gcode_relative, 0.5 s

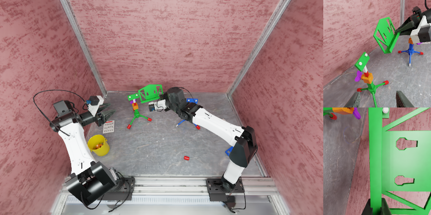R 413 65 307, 78 48 -40, 35 19 92, 11. L 286 319 351, 69 -69 -21, -72 -68 -16, 46. Camera -120 75 863, 63 -2 -78, 0 -100 3

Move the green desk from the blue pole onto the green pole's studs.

T1 G91 G1 X-2.2 Y48.0 Z-19.8 A2.1 B2.5 C3.2 S0.0
T2 G91 G1 X-0.7 Y0.2 Z1.7 A0.0 B0.2 C0.2 S46.9
